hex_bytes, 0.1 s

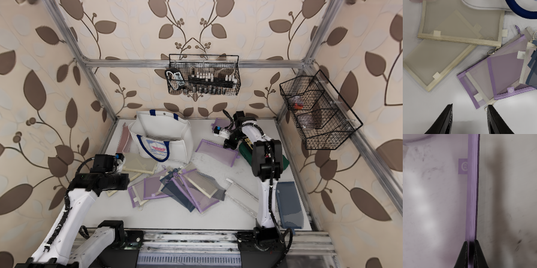R 131 826 581, -41 91 9, 39 8 92, 6. L -357 745 334, 0 91 41, 100 1 -3, 40. Camera 896, -1 78 63, 100 1 0

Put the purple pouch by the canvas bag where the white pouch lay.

7BC78F7FB7E880283FFA9800800800800800800935
